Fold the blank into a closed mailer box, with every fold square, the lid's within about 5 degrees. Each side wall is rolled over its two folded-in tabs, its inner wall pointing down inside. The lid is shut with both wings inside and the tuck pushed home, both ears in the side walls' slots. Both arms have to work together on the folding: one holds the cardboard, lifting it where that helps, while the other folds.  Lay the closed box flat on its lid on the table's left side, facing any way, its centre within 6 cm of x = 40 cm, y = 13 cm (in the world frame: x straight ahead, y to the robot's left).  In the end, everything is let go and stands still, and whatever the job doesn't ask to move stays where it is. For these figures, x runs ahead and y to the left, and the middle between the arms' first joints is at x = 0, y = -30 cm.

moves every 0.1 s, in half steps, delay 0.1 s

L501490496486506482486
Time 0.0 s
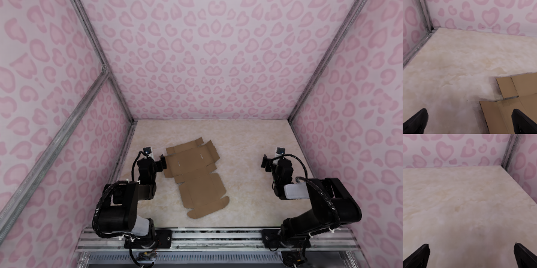C550 R602700379521533592598494479093 L437702380487535593599497515092

L502480491474510463486
L506468490463514449478
L515470486456518438486
L525496471443524431479
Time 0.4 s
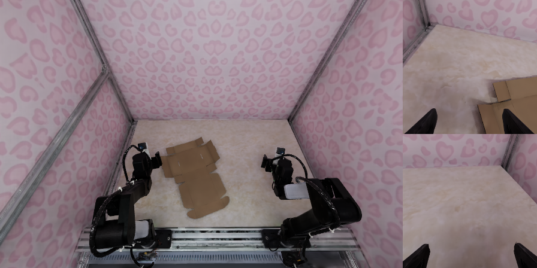C550 R602700379521533592598494479093 L435692381497543590597482513065

L533514460436526428486
L537536455436528428487
L541558453437528426494
L541576451437526423492
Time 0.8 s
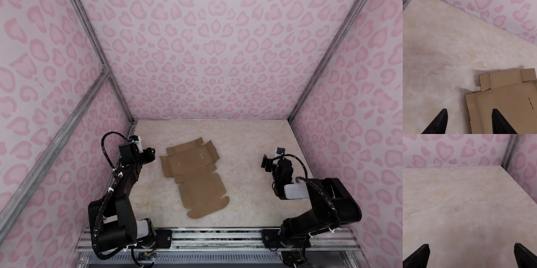C550 R602700379521533592598494479093 L434691380517560578591459511047

L539570452440526423495
L537550461448524425492
L535538467454524428494
L534518471470520447500
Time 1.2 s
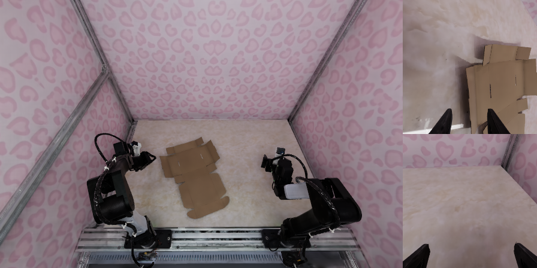C550 R602700379521533592598494479093 L436705376549570553571433522036

L531502474482514463500
L528486477493510478500
L519484487498506485500
L512484492499504489500
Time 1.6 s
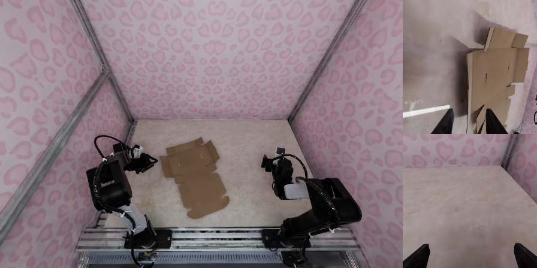C550 R602700379521533592598494479093 L439707373559567545564427524036

L510486495499504489500
L505488497499502492500
L504494498500500494500
hold
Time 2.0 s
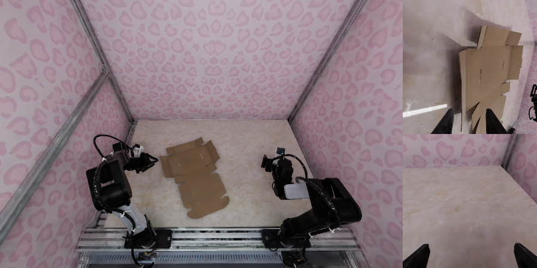C550 R602700379521533592598494479093 L439705373562565545562425522036

L501504498
L500504497
L500504497
L500504497
L500504497
L500504497
L500504497
L500504497
L513524501
L524540506
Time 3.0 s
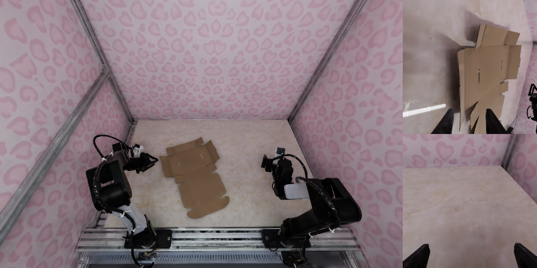C550 R602700379521533592598494479093 L440705373562564545561424523036

L533552511
L534550519
L526538522
L519530524506500505500
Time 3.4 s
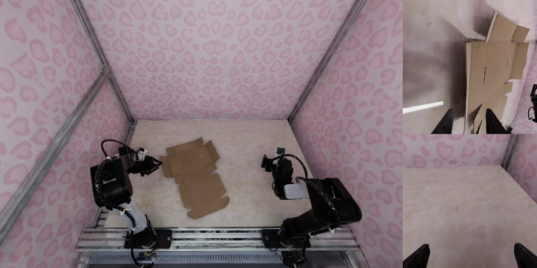C550 R602700379521533592598494479093 L445713373564564543559424525036

L514522523506500505500
L513520519503500505500
L514518515503500505500
L512518513502500507500
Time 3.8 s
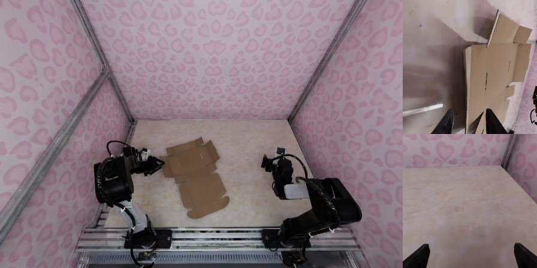C550 R602700379521533592598494479093 L447715375564563544559423524036

L514518512500500506500
L512520513500498506500
L508516509500498506500
L503514508500498506495
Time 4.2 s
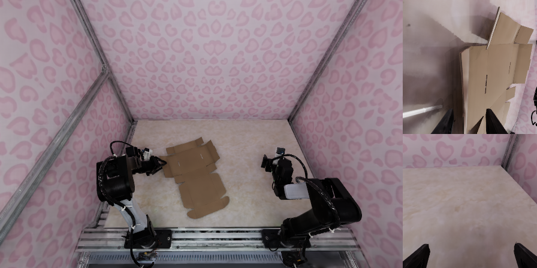C550 R602700379521533592598494479093 L450717375564563544559423524036

L499510507502500507495
L499512507502500507490
L499512504500500506490
L499512504500500506490
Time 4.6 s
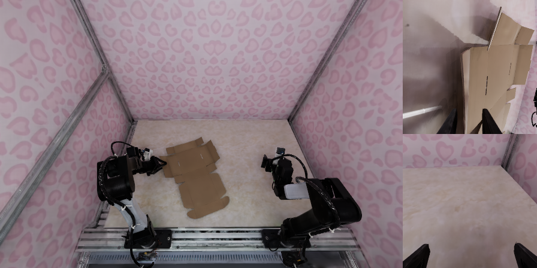C550 R602700379521533592598494479093 L450717376564563545559423524025

L499512504499500507490
L499512504500500506490
L499510504500500506492
L500508503500500506494
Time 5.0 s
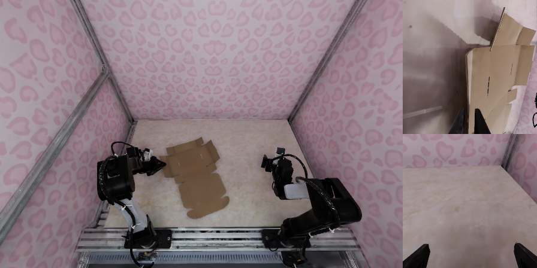C550 R602700379521533592598494479093 L450718376563563545560423524008

L502504501500500503495
hold
hold
hold
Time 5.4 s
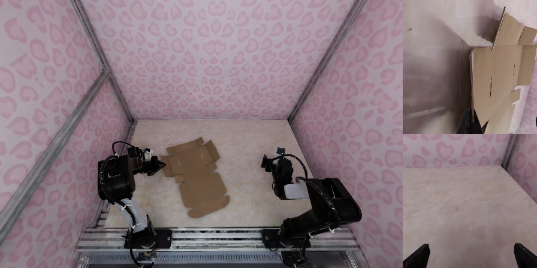C550 R602700379521533592598494479093 L450719377562564545561424523001

L528496501499516502500
L558492503499532502500
L581492508500542500500
L580494506500542500500
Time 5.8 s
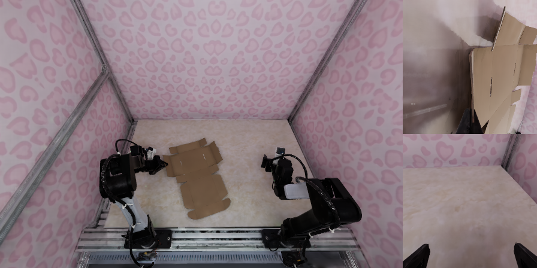C550 R602700379521533592598494479093 L457719378566565537564425517001

L565494501500536497500
L552496498500530497500
L544496499500526497500
L540498497500522497500
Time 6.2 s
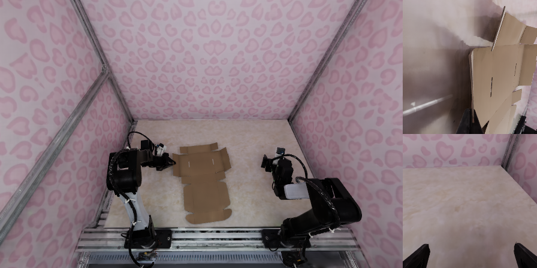C550 R602700379521533592598494479093 L466719379571565527566425506001

L534498498500518497500
L528498495500516497500
L524500497500514497500
L523500499498514499500
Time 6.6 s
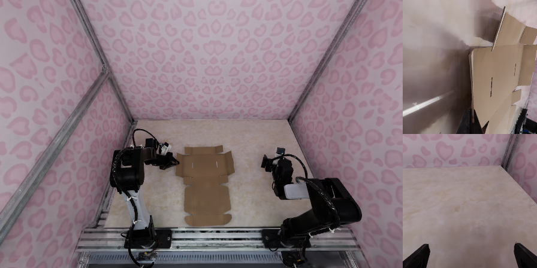C550 R602700379521533592598494479093 L470719379573565522566425501001

L523500499498514499500
L521500497498512499500
L515500495498510499500
L510500495498506499500
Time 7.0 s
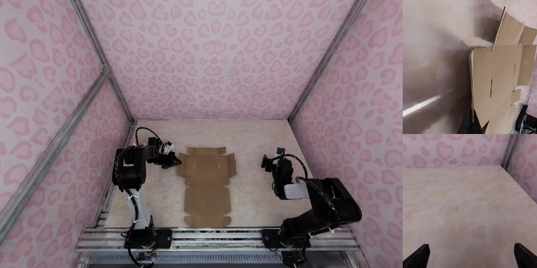C550 R602700379521533592598494479093 L473719379574564519566425498001

L505500497
L504500495
L504500495
L504500495
L503500497
L503500497
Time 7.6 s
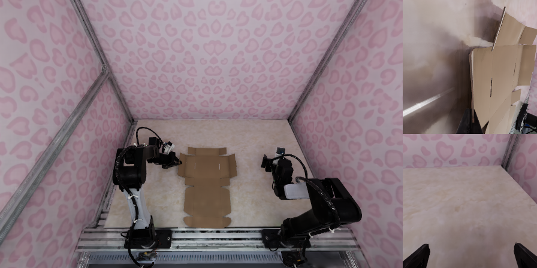C550 R602700379521533592598494479093 L473719379574564518566425497001

hold
hold
hold
hold
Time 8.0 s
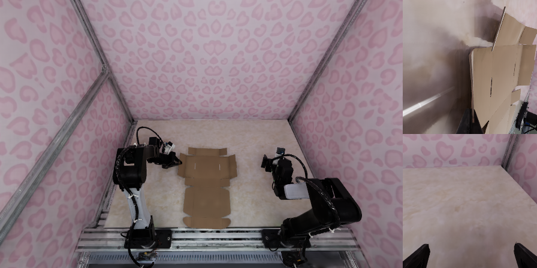C550 R602700379521533592598494479093 L473719379575564517565424497001

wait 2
R459496496491476498493 L500500500500500500512
R419492492481452497493 L500500500500500500512
R385486489474432496489 L500500503500500500521
R366484489471420493493 L499496507504500501514
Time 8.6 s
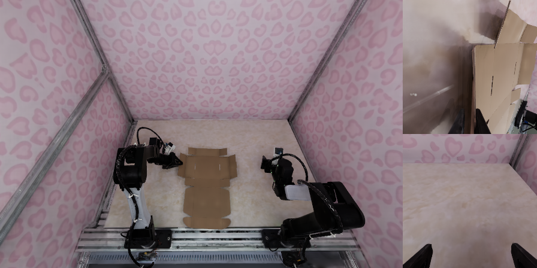C550 R595698378508537592600493494083 L474720378575564515565424499018

R360496483464414492490 L463466500507502501507
R358508474460412491493 L429436490511504499500
R356510467460412491490 L433436473534522501495
R357506462460412491493 L452440458555540501500
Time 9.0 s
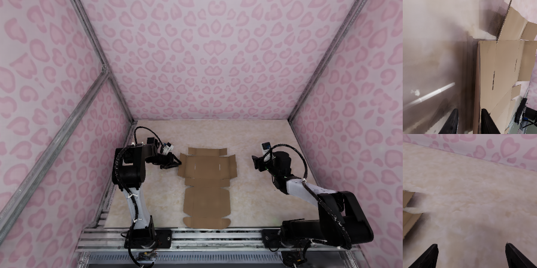C550 R578695379477548585595492530073 L469718377575565515566425497024

R359506461460412491490 L486452440571558501493
R363512459460412491493 L503464430575566499500
R358534458462412485495 L501470429579568498494
R354552460466412478500 L496468435583566496500
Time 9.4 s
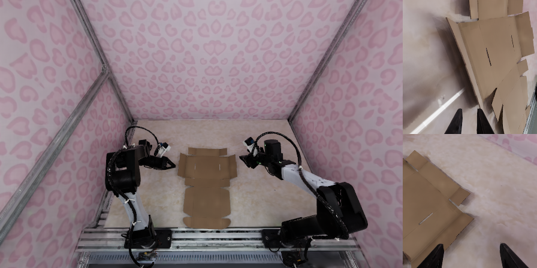C550 R554693379446562557571496571061 L464713368578562513560434455015

R352564463473412473500 L499466441586566496494
R355566468478412470500 L506468442586566496500
R361562474481414470500 L518474446586568496500
R364560476483414471500 L526478449585566495500
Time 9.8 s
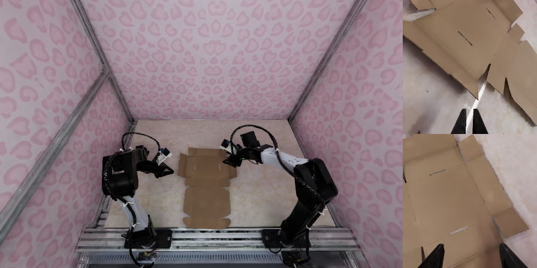C550 R531701379439574528539497592061 L464712360581558510542454422008

R414546470484438478500 L531482450585566495495
R465532461486462485500 L535482451585566495495
R507518456487482491500 L528480466563548495500
R509506471490490496500 L517478480541528493500
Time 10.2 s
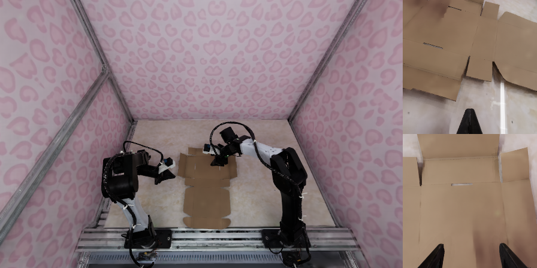C550 R515707377442581508510498599061 L467713352583556504513487402000

R506502481491494498500 L508478491522512493500
R503502484492496501500 L507478492512504492500
R502500489494496500500 L507478492507502492500
R500498494 L507480492505500494500
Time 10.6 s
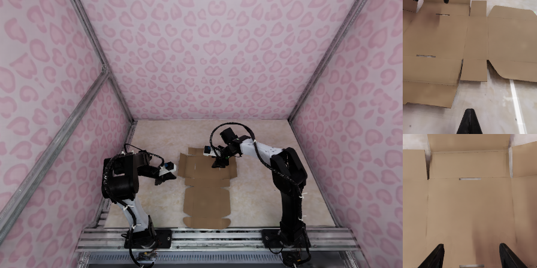C550 R516708375443582503507501600061 L468713351584555503503500400000

R498498499 L505482494502498494500
R496496502 L504488495
R497498503 L503496497
hold
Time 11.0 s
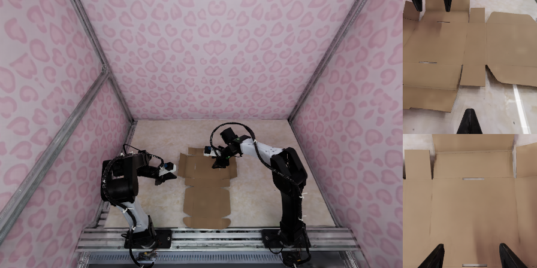C550 R516708374442582502506502600061 L468710351585553504504502400000

hold
hold
hold
R497532503 L511524499
R496556507 L521542497499496502500
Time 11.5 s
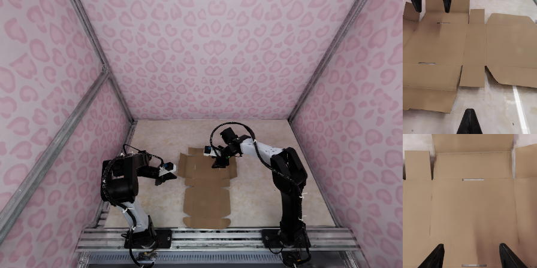C550 R516708375442582502506501600061 L469711350585552504504501400000

R498570506 L524548500500494500500
R501572498 L523552510503494500500
R504556495 L520546520506492500500
R504538498 L517546520504492501500
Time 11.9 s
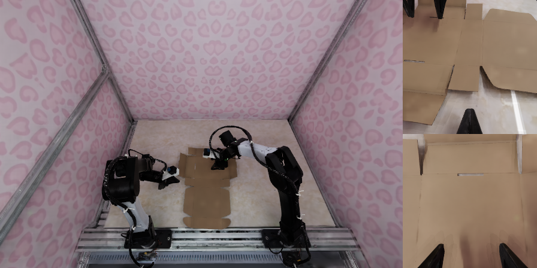C550 R515716376442582502506502600061 L473717348585552505506499400000

R504532498 L517540517504494501500
R505532497 L513534519504494501500
R505536494 L508526518504496501500
R507538492 L505520515
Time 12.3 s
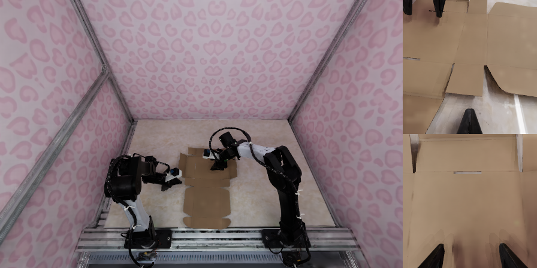C550 R515718377442581504506500600061 L475722348585553507508500400000

R508540491 L505516512
R509540489 L508516509
R509538489 L508516507
R506530490 L506516505
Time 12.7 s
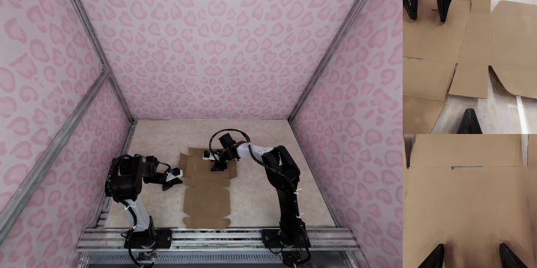C550 R515721377441581503506500600061 L476722349585553508509501400000

R506526490 L503514505
R506526490 L502512504
R508526488495498496500 L502512504
R508526488495498496500 L502512504
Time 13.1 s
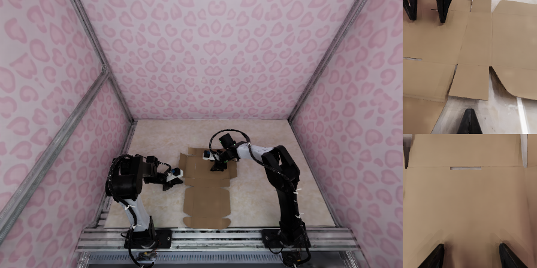C550 R515721377441581504506500600061 L476722350585553508509501400000

R508526488495498496500 L502510504
R508526488495500496500 L500508503
R509526489497500495500 L499508502
R512524492495500493500 L497508500
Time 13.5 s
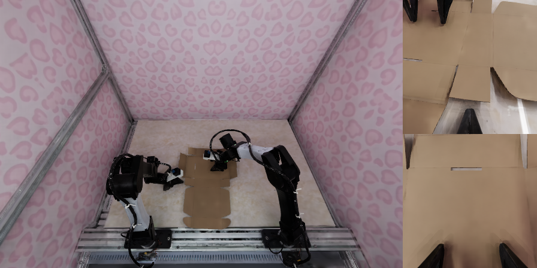C550 R515721377439579503506500600061 L476723350586551508509501400000

R512524492497502492500 L497508500
R512522492497500492500 L496508499
R512522492497500492500 L496508499
R512522492497500492500 L496508499
R512522492497502492500 L497506500
R512522492495502490500 L497506500
R512522492495502490500 L496506499
R512522492495502490500 L497506500
R512522492497502492500 L497506500
R512522492497502492500 L497506500
R512522492495502490500 L497506500
R512522492495502490500 L497506500
R512522492495502490500 L497506500
R512522492496502489500 L497506500
R512522492498502490500 L497506500
R512522492498502490500 L497504500
R512522492496502489500 L497506500
R512522492496502489500 L506508500
R512522492495502490500 L511512499
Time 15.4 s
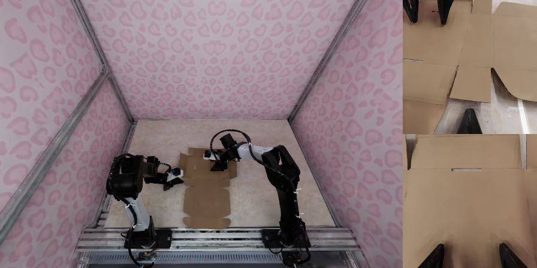C550 R515721377438578503506501600061 L477723350586551508509501400000

R512522492496502489500 L528510498
R512522492496502489500 L542508494
R512522492496502489500 L535494493
R512522492498502490500 L500500500500500500500
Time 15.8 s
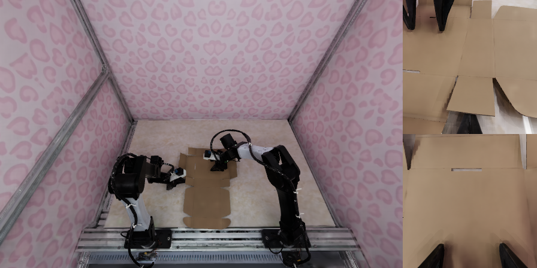C550 R515721377438578503506501600061 L481723351586550508507503400000

R512522492498502490500 L500500500
R512522492496502489500 L493500499
R512522492496502489500 L496500499
R512522492495502490500 L496500499
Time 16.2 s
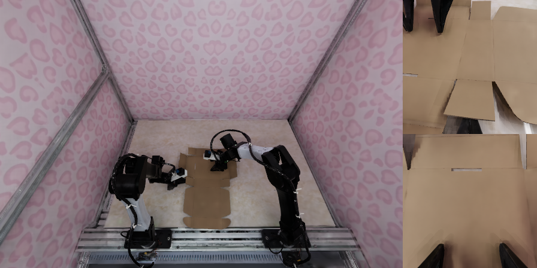C550 R515721377438578503506501600061 L482723350586550507507503400000

R512522492496502489500 L504484495497498503500
R512522492496502489500 L514468493495496506500
R512522492496502489500 L522454496496496505500
R512522492498502490500 L532440496
R512522492498502490500 L543438500498496493500
R512522492496502489500 L551440502499496492500
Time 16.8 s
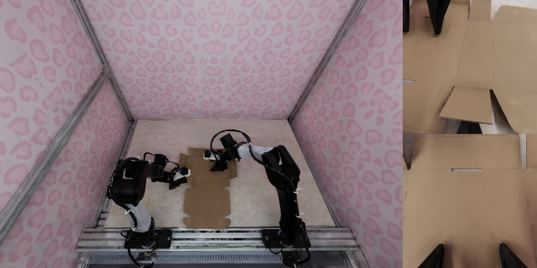C550 R515721377438578503506501600061 L485720350583556507508501400000

R512522492496502489500 L516422512501496490500
R512522492496502489500 L478402526502496489500
R512522492496502489500 L458402557503496487500
R512522492496502489500 L461416575506500487500
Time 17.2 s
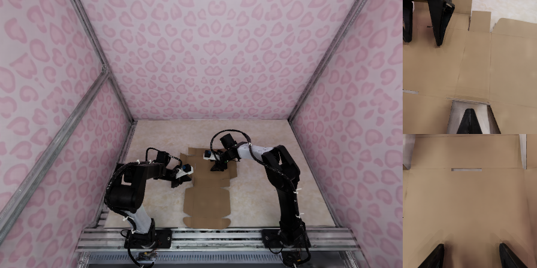C550 R515721377438578503506501600061 L486714352582557508510499401000

R512522492496502489500 L475438568503506487500
R512522492496502489500 L488460562498508485500
R512522492496502489500 L494464567498506485500
R512522492498502490500 L500462572500506484500
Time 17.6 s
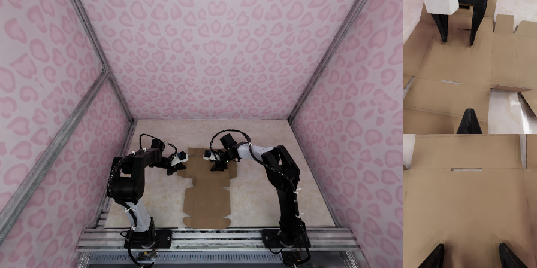C550 R515721377438578503506501600061 L480710367581559508510500401000

R512522492496502489500 L499458579503504484500
R512522492496502489500 L500458582505502483500
R512522492496502489500 L498460581503502481500
R512522492496502489500 L498460581502502483500
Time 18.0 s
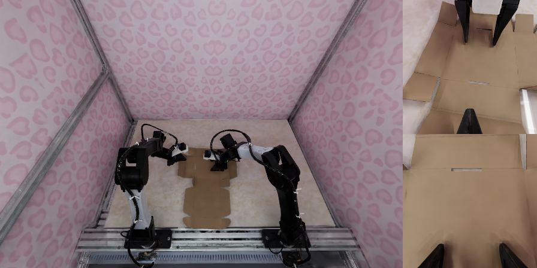C550 R515721377438578503506501600061 L480710379581559508509500400000

R512522492496502489500 L498460581502502483500
R512522492496502489500 L499458574502502483500
R512522492498502490500 L500458548500502482500
R512522492498502490500 L495472530500500482500
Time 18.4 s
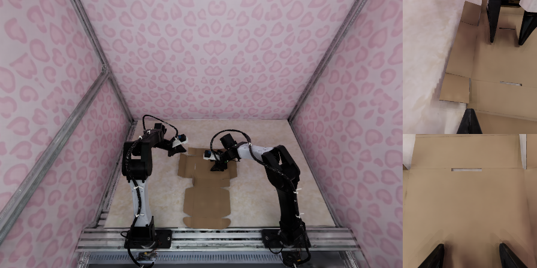C550 R515721377438578503506501600061 L479710395580559508509501400000

R512522492496502489500 L493482520500500482500
R512522492496502489500 L491486522500500482500
R512522492496502489500 L492484525503502481500
R512522492496502489500 L494476522506502481500
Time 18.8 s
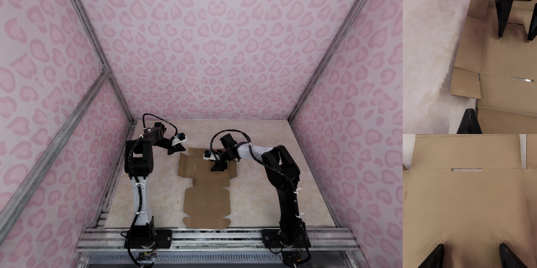C550 R515721377438578503506501600061 L477714397580559507509498400000

R512522492496502489500 L497470519506502481500
R512522492496502489500 L498468517506502481500
R512522492496502489500 L498468517506500481500
R512522492496502489500 L498470517506500481500
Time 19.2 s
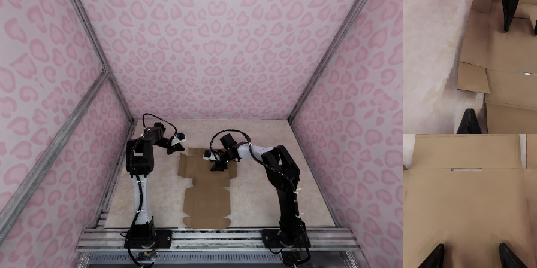C550 R515721377438578503506501600061 L476716400580559506509499400000

R512522492496502489500 L498468514506500481500
R512522492498502490500 L501464514506500481500
R512522492498502490500 L502460510506500481500
R512522492496502489500 L503458508506500481500
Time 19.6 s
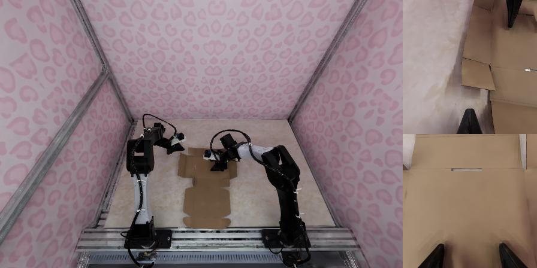C550 R515721377438578503506501600061 L475718400580559506509499400000

R512522492496502489500 L503458508506500481500
R512522492496502489500 L503458508506500481500
R512522492496502489500 L503460508505500483500
R512522492496502489500 L505468504503502484500
